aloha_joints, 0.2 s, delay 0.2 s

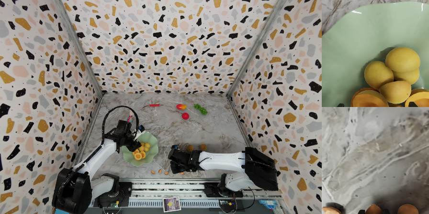R joints 68 84 40 -27 -1 53, 109 -36 24, 13 31 -94, 28 -92 -27, 16. L joints -14 67 40 -38 16 31, 241 195 89, 34 -38 -86, -75 -66 0, 57. Camera -137 54 876, 65 -1 -76, 0 -100 1
[-0.250, 1.171, 0.690, -0.658, 0.281, 0.535, 0.62, 1.185, 1.458, 0.699, -0.466, -0.013, 0.925, 0.17]

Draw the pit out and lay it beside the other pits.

[-0.236, 1.170, 0.701, -0.702, 0.284, 0.548, 0.63, 1.201, 1.469, 0.704, -0.442, 0.048, 0.949, 0.33]
